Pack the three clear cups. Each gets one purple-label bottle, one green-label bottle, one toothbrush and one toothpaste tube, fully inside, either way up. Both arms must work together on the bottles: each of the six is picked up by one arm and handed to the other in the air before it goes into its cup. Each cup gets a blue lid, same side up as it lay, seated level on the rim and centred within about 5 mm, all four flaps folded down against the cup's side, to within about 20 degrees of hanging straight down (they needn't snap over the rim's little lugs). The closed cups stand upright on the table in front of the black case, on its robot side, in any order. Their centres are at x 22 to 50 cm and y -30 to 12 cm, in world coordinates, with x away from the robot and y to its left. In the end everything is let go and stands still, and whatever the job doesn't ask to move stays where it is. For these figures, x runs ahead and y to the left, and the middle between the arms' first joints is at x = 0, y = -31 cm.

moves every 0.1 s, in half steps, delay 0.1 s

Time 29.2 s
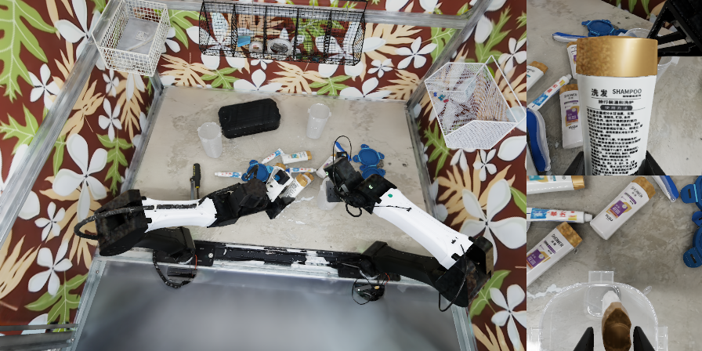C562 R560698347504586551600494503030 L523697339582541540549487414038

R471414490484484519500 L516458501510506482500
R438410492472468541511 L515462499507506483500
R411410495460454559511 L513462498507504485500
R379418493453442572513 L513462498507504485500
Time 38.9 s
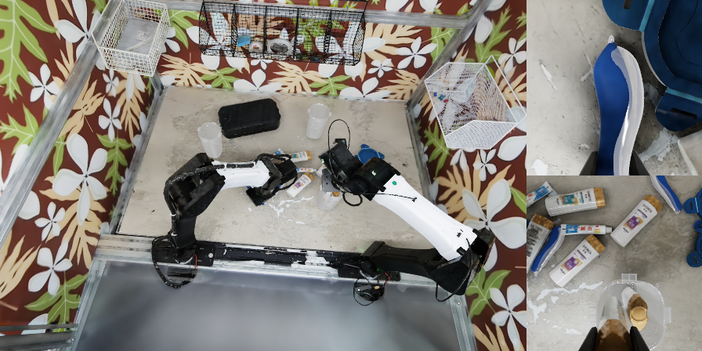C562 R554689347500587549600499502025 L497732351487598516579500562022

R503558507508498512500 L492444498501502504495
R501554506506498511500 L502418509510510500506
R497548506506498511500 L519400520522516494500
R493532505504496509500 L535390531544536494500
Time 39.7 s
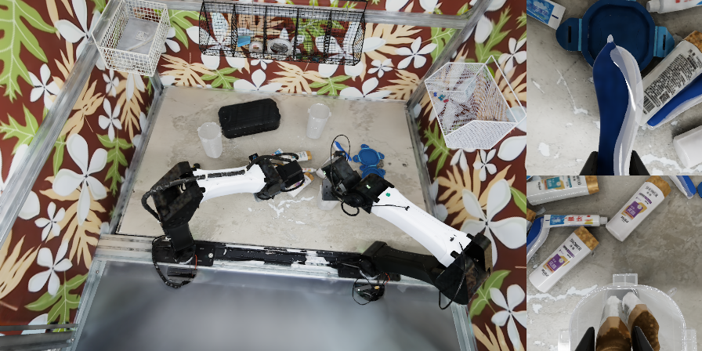C562 R556701347498586551600502501031 L504716353496590543593487534022

R502510492500498502500 L566394549599578523500
R504504491498498500500 L570386548600572530500
R504498489 L570380546601566534500
R504478489494496499500 L572378540597554535500
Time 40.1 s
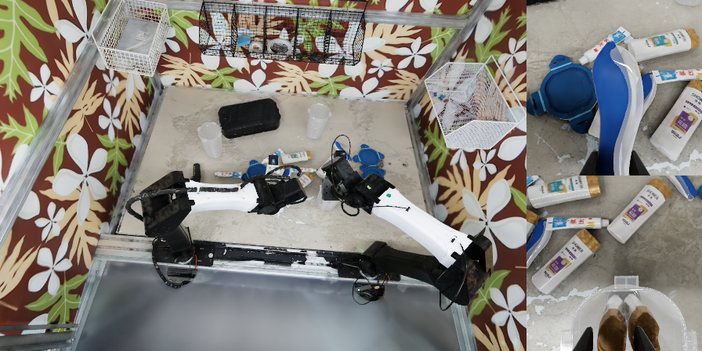C562 R556701347497586551600503501031 L512707356512563577598502483022

R503458486494496499500 L570376536595546535500
R496436491493496505500 L566378529586534531500
R492436488488496510500 L561386524578528527500
R486434499475500526505 L550406518561518520500
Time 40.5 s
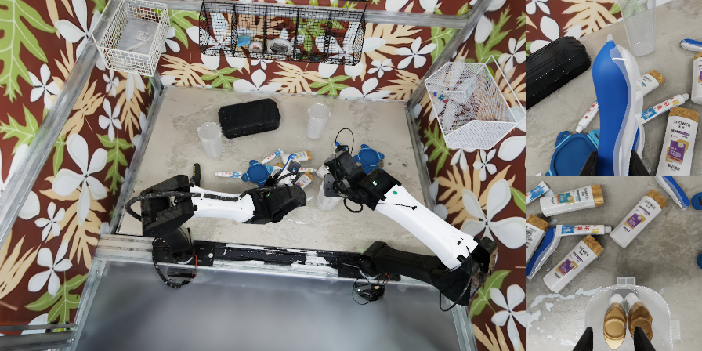C562 R555690348494585552600506501031 L520697360523533592588534466022

R479430512462504539505 L537426511547512511500
R455422532448510557512 L524440505529506499500
R430420537439512572509 L516454501518502493500
R407438537436514569509 L513462498510500490500
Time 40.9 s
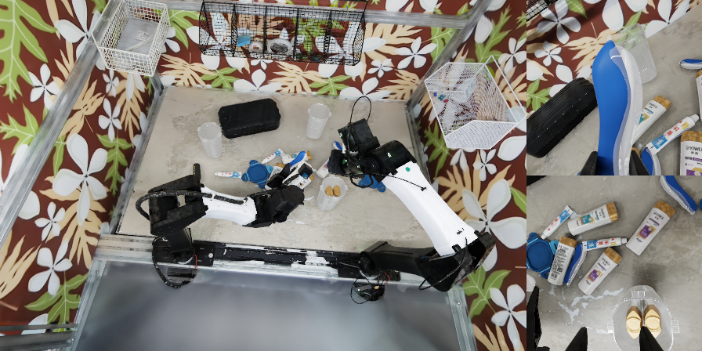C562 R552675358478589540595528488043 L523692362526520594582548467022

R400458532435516561505 L511470498506500489500
R413484516447510541500 L511474498504500489500
R433500507458506527500 L511474498505500487500
R461506488471502515500 L511474498505500487500
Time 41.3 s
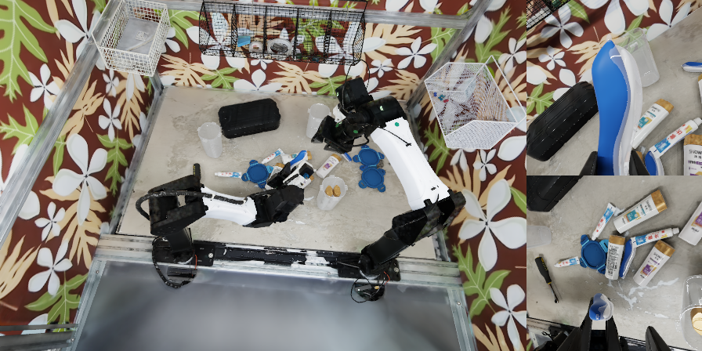C562 R540670368461589523585544472047 L524691362526519595581549468022

R475504481482498511500 L511478498504500489500
R484504477486496508500 L508482500502500490500
R486504479491496506500 L506488501501500494500
R487502483491496504500 L504490501
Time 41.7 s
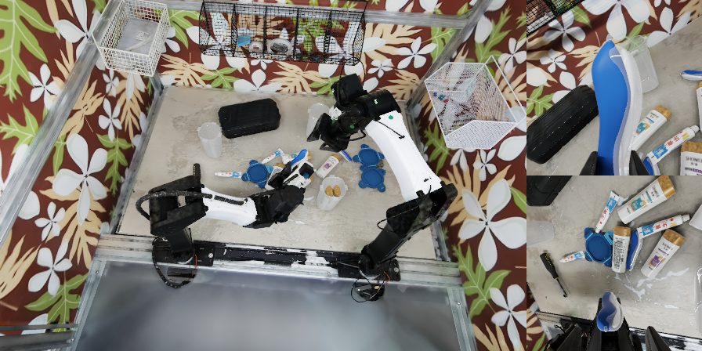C562 R539670368459589519584545469047 L524690362527517595583546469022

R487502485493496505500 L504492501
R490502488493496505500 L502494500
R493504493
R496504497
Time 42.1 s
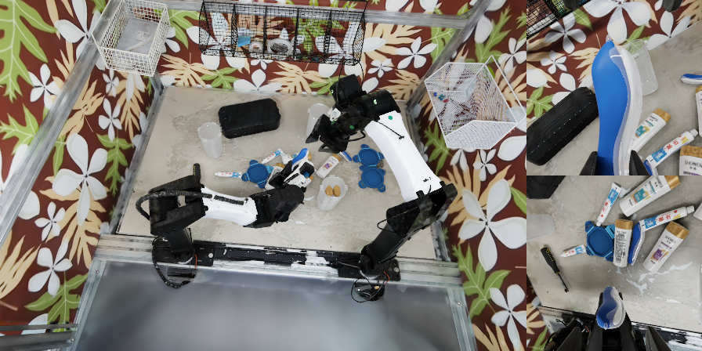C562 R537669366457589516583546469047 L525689362527516595584545469022

R498504500
R500504500
hold
hold
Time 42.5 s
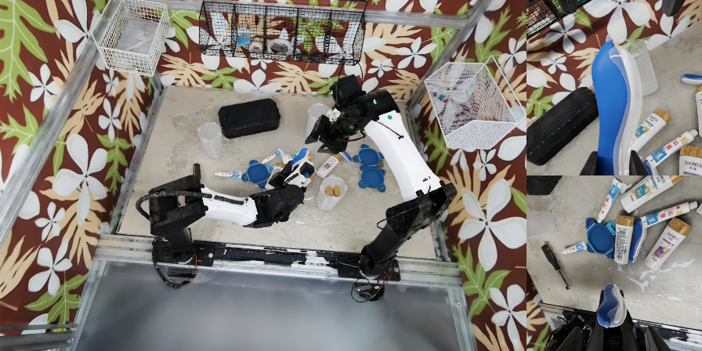C562 R537670366457589515583546469047 L525689362527516595584545469022

hold
R495510503502502498500
R487518506
R477536502
R470544498
R476538497506504499500
R484518499510504502500
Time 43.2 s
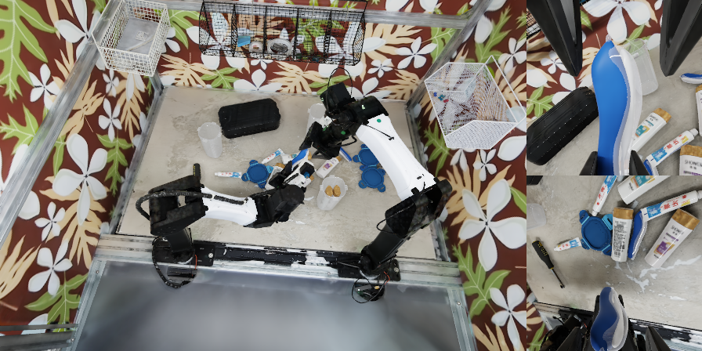C562 R533678364457590510584543468047 L525689362527516595584545469022

R495494505514504503495
R503482505514504503495
R505480505512504502491
R506484503510502500491
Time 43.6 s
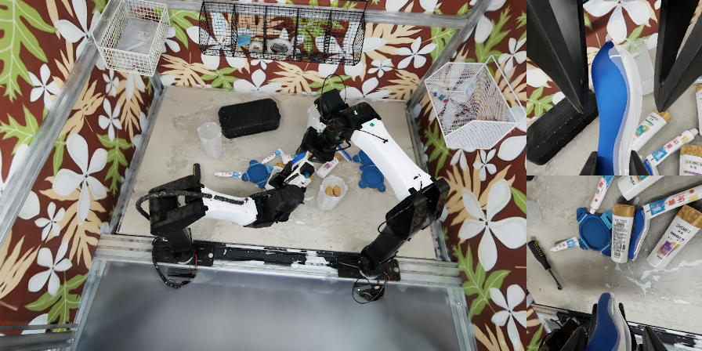C562 R531680364457590511584544468041 L525689362527516595584545469022

R506486501508502500491
R506486501508502500491
R506486501508502500491
R506488501508502500491
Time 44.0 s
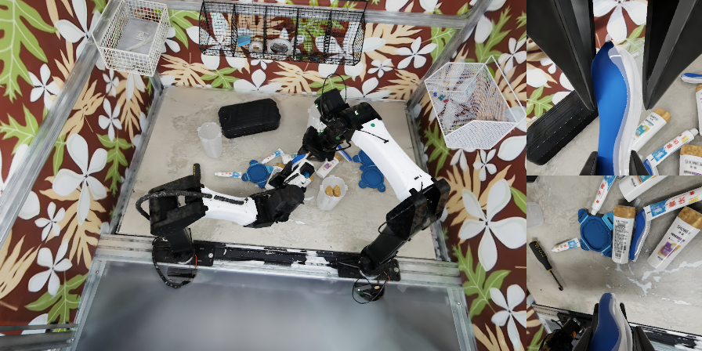C562 R531680364457589511584544468029 L525689362527516595584545469022

R506490499506502499491
R504492501504502501495
R501494504504500501495
R501494504504500501495
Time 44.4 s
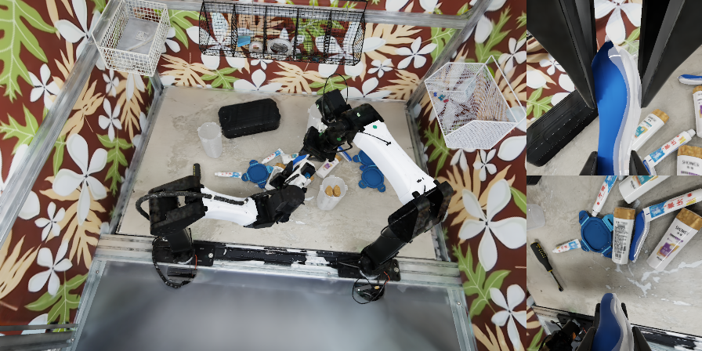C562 R531679363457589513584545468027 L525688361527516595583545468022

R501496504504500501506
R501496504
R501496504 L498504502
R499496504 L498504502
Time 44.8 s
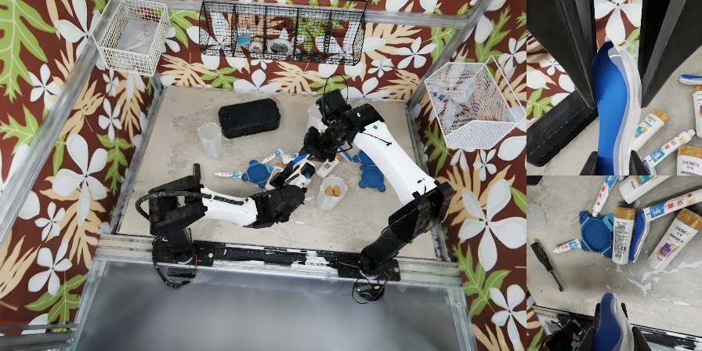C562 R531679363457589513584545468027 L525688361528516595583545468022

R499496504 L498504502
R499496504 L498504502
R499496504 L498504502
R499496504 L498504500
R499496504 L498504500
R497498504 L498504500
R498498502 L498504502500500500522
R498498502 L498504502500500500522
L496504501500500502513
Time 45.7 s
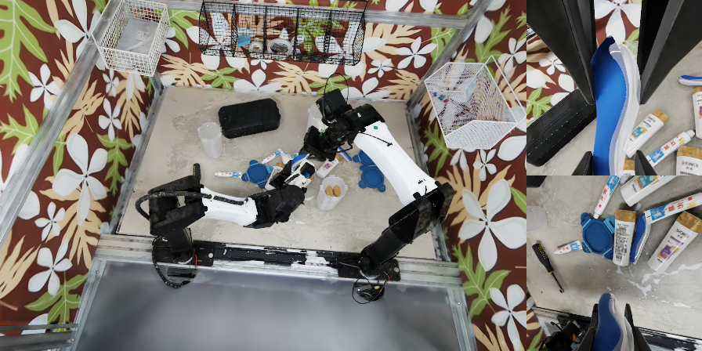C562 R531678364457589516584546470026 L525688361528516595584544468036

R501510494492500498500
R501514494490500498500 L494500491501498504500
R500514492490500498500 L490500480
R502514492493500497500 L480502457501500515500
